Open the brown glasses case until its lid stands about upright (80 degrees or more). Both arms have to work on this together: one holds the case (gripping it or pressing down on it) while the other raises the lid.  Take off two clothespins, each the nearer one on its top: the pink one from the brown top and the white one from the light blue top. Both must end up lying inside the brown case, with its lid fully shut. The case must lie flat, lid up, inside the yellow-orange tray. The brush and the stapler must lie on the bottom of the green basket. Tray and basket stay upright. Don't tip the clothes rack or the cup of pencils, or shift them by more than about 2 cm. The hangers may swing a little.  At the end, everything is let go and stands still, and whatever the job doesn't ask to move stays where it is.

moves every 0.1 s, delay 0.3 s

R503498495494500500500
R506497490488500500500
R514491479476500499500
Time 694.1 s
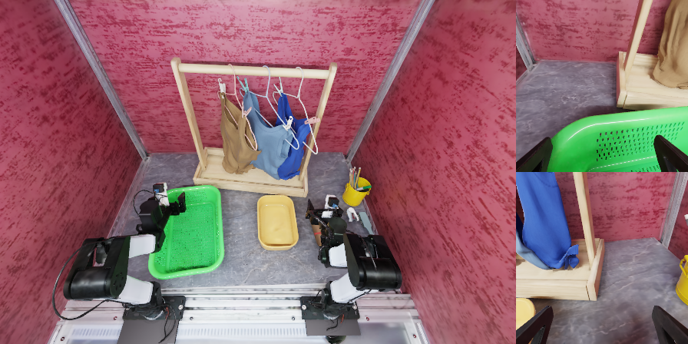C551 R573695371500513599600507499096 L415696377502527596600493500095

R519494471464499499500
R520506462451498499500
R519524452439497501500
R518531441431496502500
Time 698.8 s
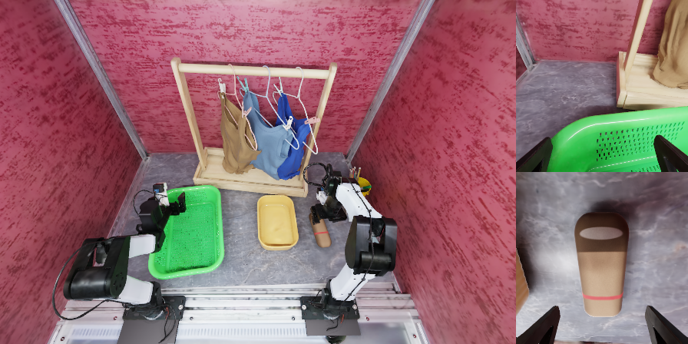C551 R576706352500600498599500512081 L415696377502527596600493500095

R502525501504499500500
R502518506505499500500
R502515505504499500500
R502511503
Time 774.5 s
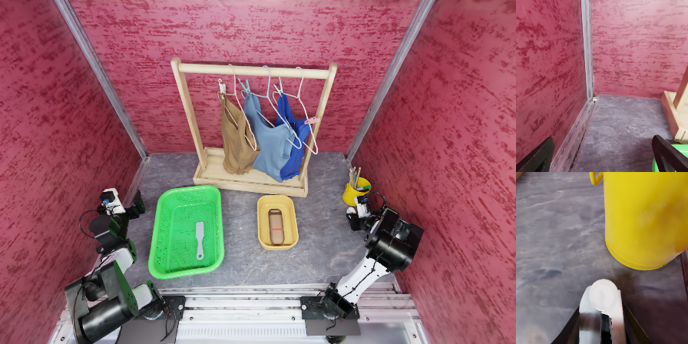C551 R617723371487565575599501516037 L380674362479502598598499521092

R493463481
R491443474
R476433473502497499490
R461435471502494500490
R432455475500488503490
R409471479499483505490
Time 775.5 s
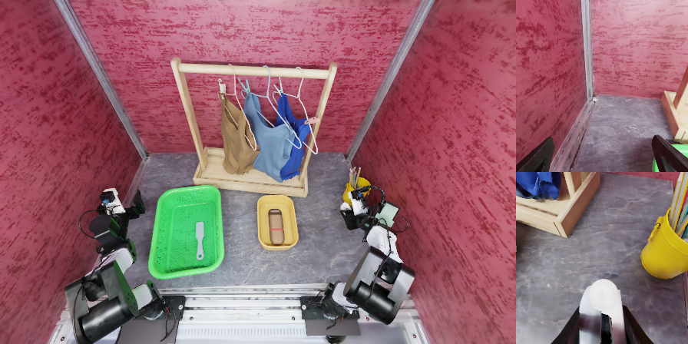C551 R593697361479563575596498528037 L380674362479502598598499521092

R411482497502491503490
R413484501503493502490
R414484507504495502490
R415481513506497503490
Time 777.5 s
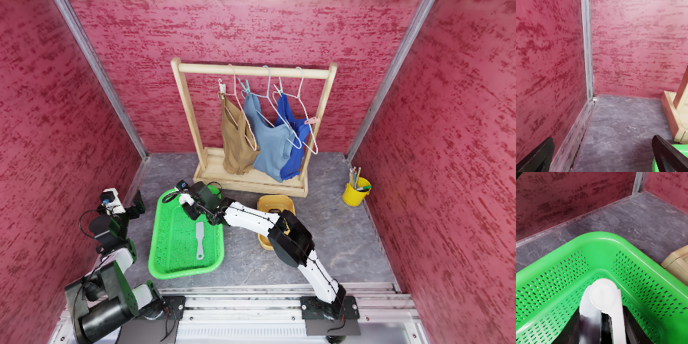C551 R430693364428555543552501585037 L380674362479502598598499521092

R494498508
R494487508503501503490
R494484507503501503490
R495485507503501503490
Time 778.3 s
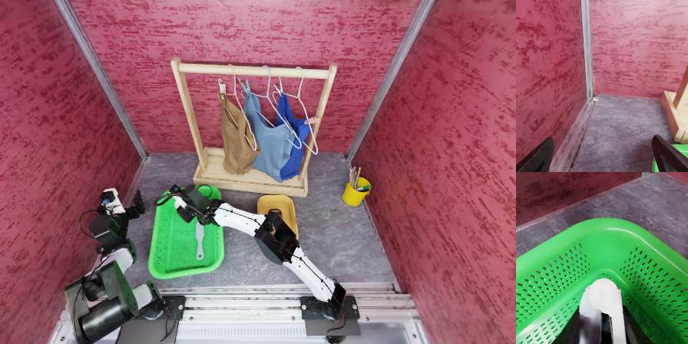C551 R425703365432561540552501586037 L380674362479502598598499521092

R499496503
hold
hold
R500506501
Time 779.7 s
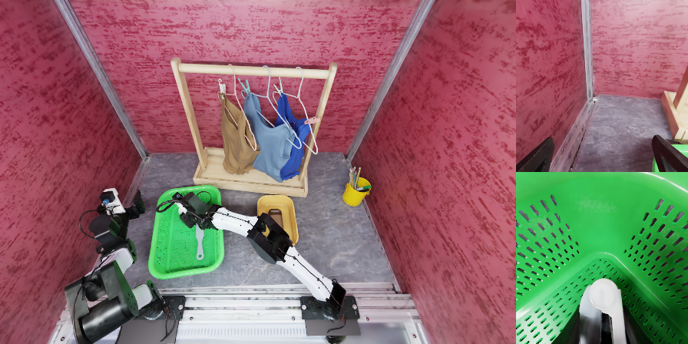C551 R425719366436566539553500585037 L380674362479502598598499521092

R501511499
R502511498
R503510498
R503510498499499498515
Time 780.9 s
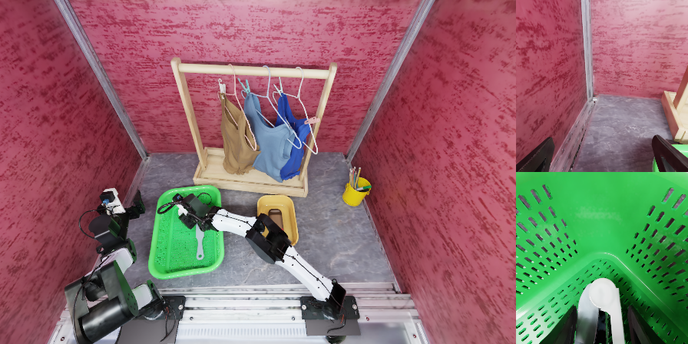C551 R424722367435565540553500585050 L380674362479502598598499521092

hold
R500498500
R500498500
R500498500
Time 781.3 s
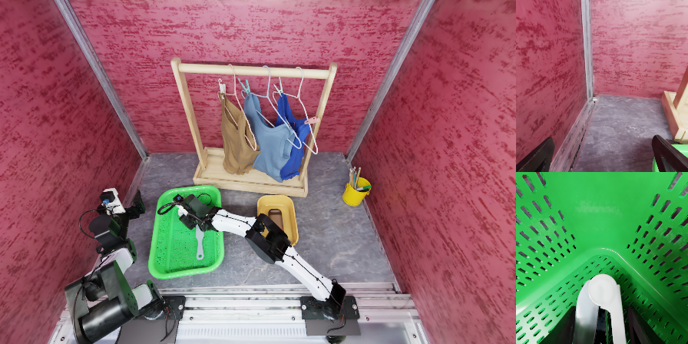C551 R425723367436566540553500585050 L380674362479502598598499521092

R500498500
R499498500
R499498500
R499498500
R499498500
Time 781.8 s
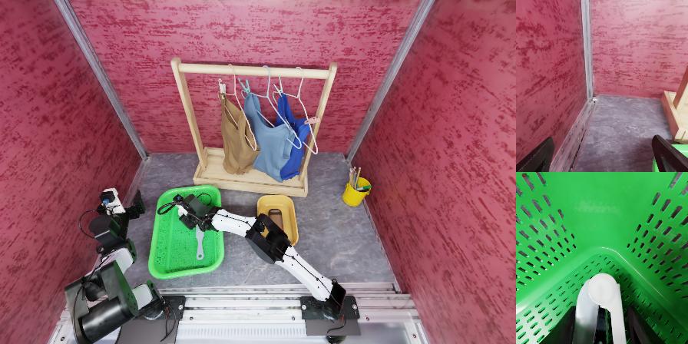C551 R425723367437566539553500585050 L380674362479502598598499521092

R499498500
R499486500502499503500
R499474500502499504500
R499447500504500507500
R500419500506500509500
R511397494507500511517
R520384487508500512517
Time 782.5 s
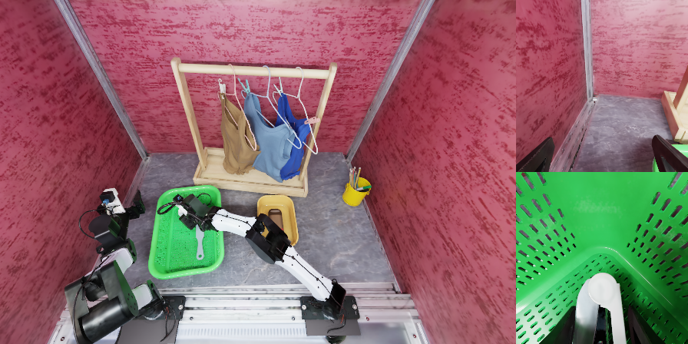C551 R425723366437567539553500585050 L380674362479502598598499521092

R533398479506500510530
R539419474504500507521
R533450478502500504518
R523470483501500502508
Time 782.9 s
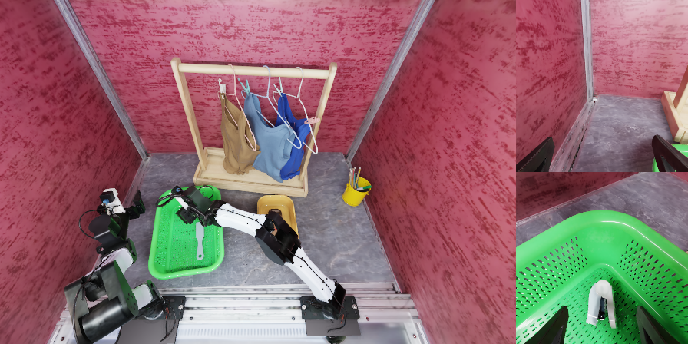C551 R429700364432561542553500585071 L380674362479502598598499521092

R512484490
R507491493
R505489494
R503485495
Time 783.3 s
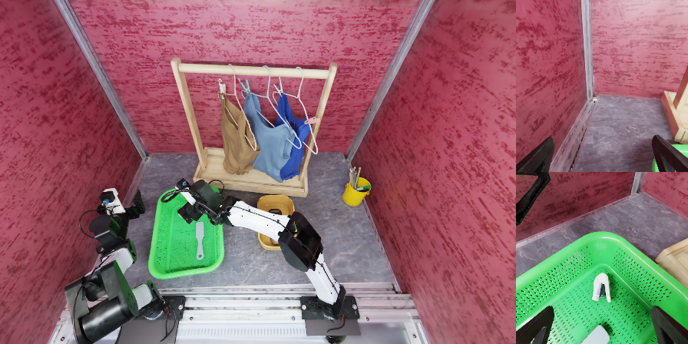C551 R438684359430557543553500585094 L380674362479502598598499521092

R503485495502499503500
R503485495502499503500
R502484496502499503500
R499484498502500503500
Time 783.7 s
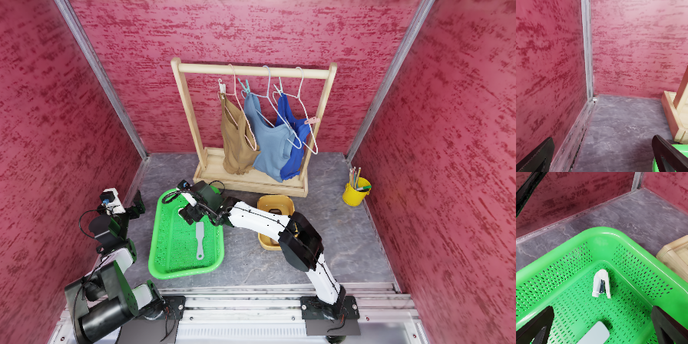C551 R438685358431558543553500585094 L380674362479502598598499521092

R498489499
R498496501
R499499501
R499500502
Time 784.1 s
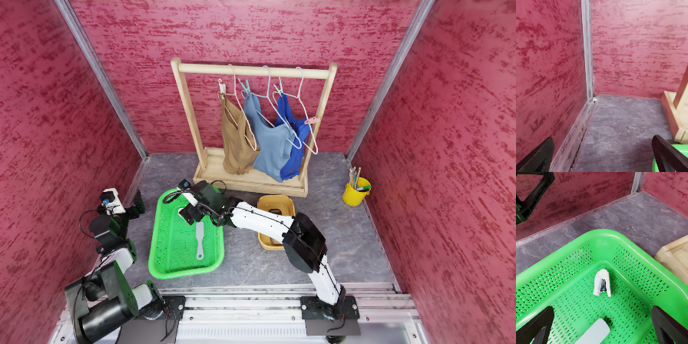C551 R439682357430557543553500585094 L380674362479502598598499521092

hold
hold
hold
hold
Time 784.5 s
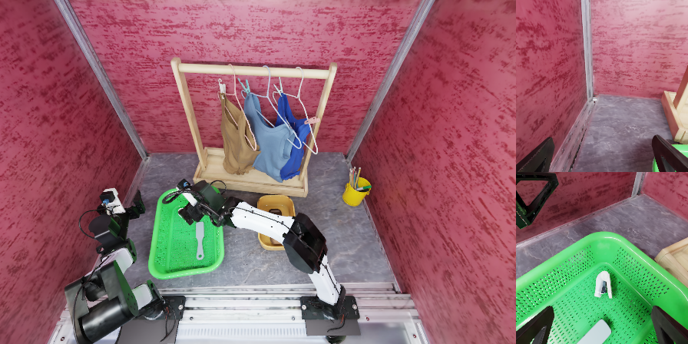C551 R439681357430556543552500585094 L380674362479502598598499521092

hold
hold
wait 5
R500502501
R500502501
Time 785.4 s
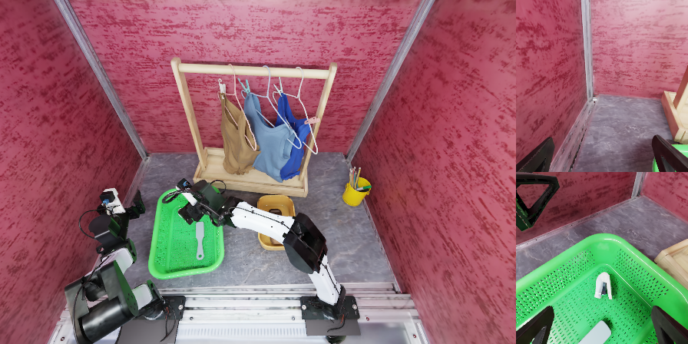C551 R439681357429556543552500585094 L380674362479502598598499521092

done
